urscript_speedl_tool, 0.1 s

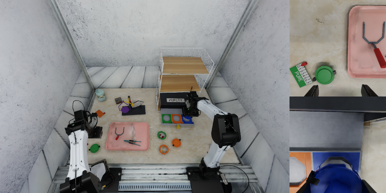R 336 818 520, 2 98 22, 100 -2 -3, 64. L -310 734 330, 0 95 32, 100 0 1, 56. Camera 890, 0 75 66, 100 0 0

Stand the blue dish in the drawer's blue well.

speedl(in_tool([0.000, 0.000, 0.000, 0.00, 0.00, 0.00]), a=5) # right
rq_move(109) # right
speedl(in_tool([0.000, 0.000, 0.000, 0.01, 0.02, 0.00]), a=5) # left
rq_move(101) # left
